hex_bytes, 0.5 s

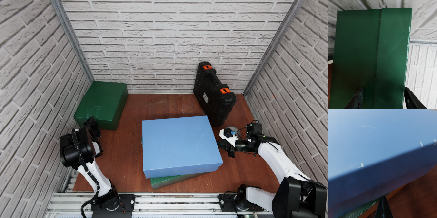R 267 713 354, -85 44 27, 31 1 95, 0. L -425 788 534, -32 23 92, -8 -97 22, 58. Camera 883, 1 78 63, 100 -1 0

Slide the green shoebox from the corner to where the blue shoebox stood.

800800800800800800FFF80B8068027FC8187FCB0B
